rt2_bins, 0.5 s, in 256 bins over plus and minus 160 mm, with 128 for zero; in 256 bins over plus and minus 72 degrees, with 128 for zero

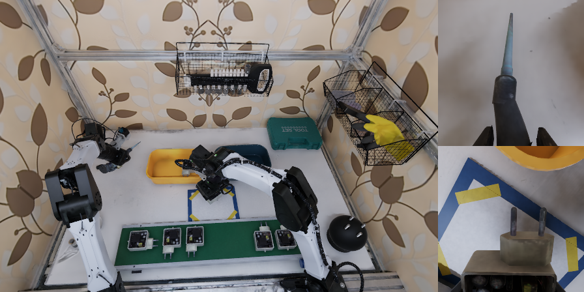R 337 7 79, 14 10 -99, 55 -83 -1, 59. L 542 373 72, 47 -24 -85, -50 -87 -2, 37. Camera -107 30 867, 65 -7 -76, -9 -100 2

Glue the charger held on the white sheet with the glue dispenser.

0 63 96 139 128 128 96 206 122 126 85 127 132 128 255
